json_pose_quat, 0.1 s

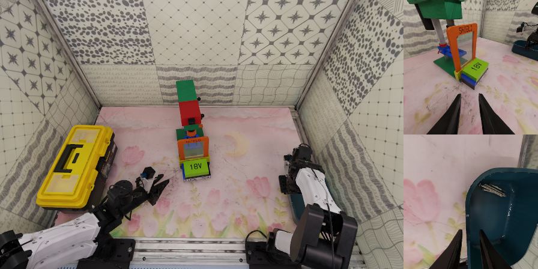R 219 -401 77, 15 -22 -96, -2 -98 22, 30. L 225 109 131, 71 -64 -30, -67 -74 0, 31. Camera -120 -50 883, 60 2 -80, 2 -100 0
{"right": {"position": [0.219, -0.401, 0.077], "rotation": [0.111, 0.991, 0.000, 0.073], "gripper": 0.030}, "left": {"position": [0.225, 0.109, 0.131], "rotation": [0.212, 0.753, -0.288, 0.552], "gripper": 0.031}}

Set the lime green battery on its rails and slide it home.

{"right": {"position": [0.221, -0.400, 0.063], "rotation": [0.103, 0.992, 0.005, 0.071]}, "left": {"rotation": [0.213, 0.754, -0.289, 0.551], "gripper": 0.030}}
